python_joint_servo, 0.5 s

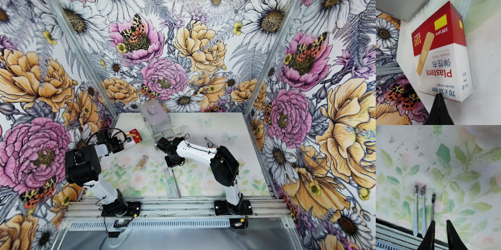R joints 57 111 89 -60 2 32, 224 21 100, 11 8 -99, 40 -91 -3, 19. L joints 22 101 49 3 18 86, 410 413 55, 70 -6 -71, -68 -35 -64, 0. Camera -149 -51 902, 65 -1 -76, -1 -100 0
right.servo_j([0.988, 1.945, 1.557, -1.054, 0.038, 0.564])
right.gripper.move(0.019)
left.servo_j([0.390, 1.763, 0.850, 0.058, 0.319, 1.508])
left.gripper.move(0.000)

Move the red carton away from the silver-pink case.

right.servo_j([1.028, 2.019, 1.609, -1.171, -0.016, 0.681])
right.gripper.move(0.018)
left.servo_j([0.385, 1.767, 0.821, 0.075, 0.320, 1.497])
